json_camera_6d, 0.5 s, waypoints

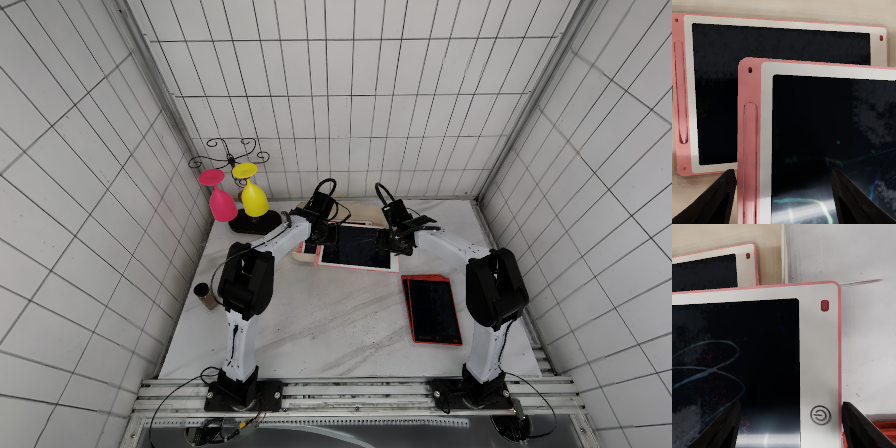R 184 75 959, -7 25 97, 98 19 2, 71. L -33 53 981, 19 26 95, 98 -4 -19, 67. Camera 892, -1 -63 -77
{"right": {"position": [0.184, 0.075, 0.959], "rotation": [0.177, -0.950, 0.256, 0.982, 0.189, 0.024], "gripper": 0.071}, "left": {"position": [-0.033, 0.053, 0.981], "rotation": [0.014, -0.966, 0.259, 0.981, -0.036, -0.190], "gripper": 0.067}}

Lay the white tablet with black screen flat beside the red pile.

{"right": {"position": [0.157, 0.065, 0.952], "rotation": [0.151, -0.963, 0.222, 0.966, 0.191, 0.172], "gripper": 0.071}, "left": {"position": [-0.006, 0.054, 0.971], "rotation": [0.024, -0.972, 0.233, 0.959, -0.043, -0.280], "gripper": 0.066}}
